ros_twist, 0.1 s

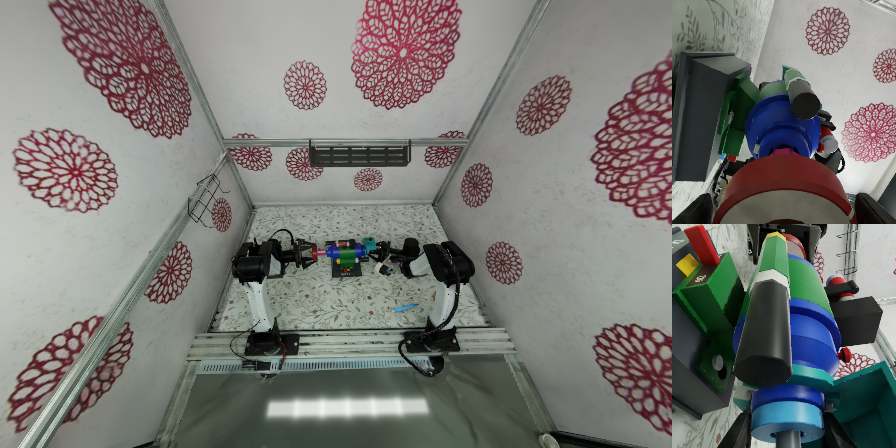R 356 -99 105, 28 96 -6, 20 1 98, 39. L 347 156 104, 13 -99 0, 31 4 95, 83. Camera -137 65 878, 65 -1 -76, -2 -100 0

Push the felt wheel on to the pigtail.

right_twist: {linear: {x: 0.000, y: 0.000, z: 0.000}, angular: {x: 0.00, y: 0.00, z: 0.00}}
right_gripper: {position: 0.000}
left_twist: {linear: {x: 0.000, y: 0.000, z: 0.000}, angular: {x: 0.21, y: -1.45, z: 0.00}}
left_gripper: {position: 0.082}
